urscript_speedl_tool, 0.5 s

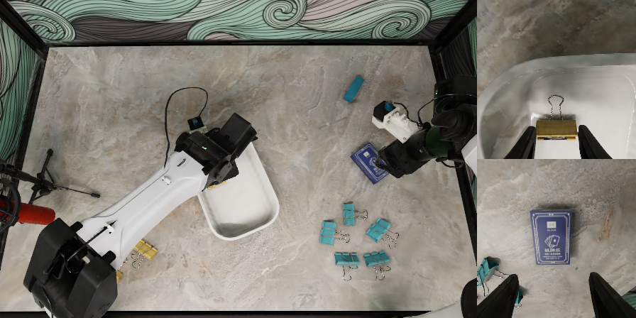R 341 657 218, -11 98 14, 83 1 56, 67. L -67 707 197, -9 97 22, 93 0 36, 44. Camera 753, -1 95 30, 100 1 0

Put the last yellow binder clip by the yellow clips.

speedl(in_tool([0.001, 0.000, 0.014, 0.00, -0.04, 0.01]), a=5) # right
rq_move(38) # right
speedl(in_tool([0.000, 0.000, 0.000, 0.00, 0.00, 0.00]), a=5) # left
rq_move(255) # left
